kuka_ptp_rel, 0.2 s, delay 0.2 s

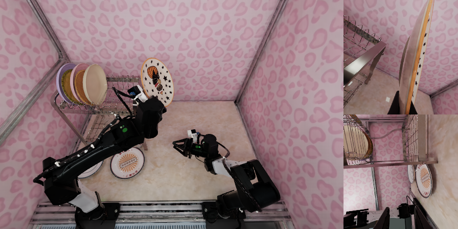R joints 17 81 22 48 -53 83, 273 -76 169, 31 94 -12, -7 -11 -99, 32. L joints -59 92 101 -25 -59 -46, 345 21 438, 99 3 -16, 11 -84 53, 7. Camera -122 -60 890, 64 0 -77, -1 -100 -1

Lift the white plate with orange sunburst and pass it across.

R: PTP_REL {A1 3.95, A2 1.31, A3 1.39, A4 -3.11, A5 3.13, A6 -1.40}
R: GRIP(31.9)
L: PTP_REL {A1 2.08, A2 0.77, A3 6.00, A4 -4.80, A5 0.59, A6 4.43}
L: GRIP(0.0)
